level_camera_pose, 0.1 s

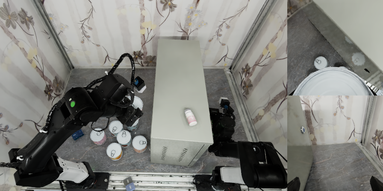R 353 762 465, 14 8 99, 99 3 -15, 94. L -53 549 319, 43 79 44, 67 4 -74, 74. Camera 926, -2 83 56, 100 2 0
R588691366514508599599503485094 L487637330543579544567504426074

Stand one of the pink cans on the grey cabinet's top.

L493628331559572537554500416058
